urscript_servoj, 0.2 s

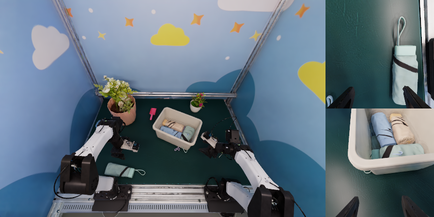R joints -5 58 33 -37 -43 -52, 230 -213 124, 41 64 -65, 84 -54 -1, 60. L joints -3 78 56 -74 14 97, 188 253 112, -12 -24 -97, -98 16 8, 73. Camera -140 40 882, 66 -1 -75, 1 -100 1
servoj([-0.0959, 1.0194, 0.5741, -0.6400, -0.7427, -0.9158]) # right
rq_move(91) # right
servoj([-0.0485, 1.3648, 0.9851, -1.2919, 0.2502, 1.6858]) # left
rq_move(55) # left

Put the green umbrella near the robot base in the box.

rq_move(90) # right
servoj([0.0610, 1.2988, 0.8661, -1.2743, 0.2620, 1.7990]) # left
rq_move(51) # left
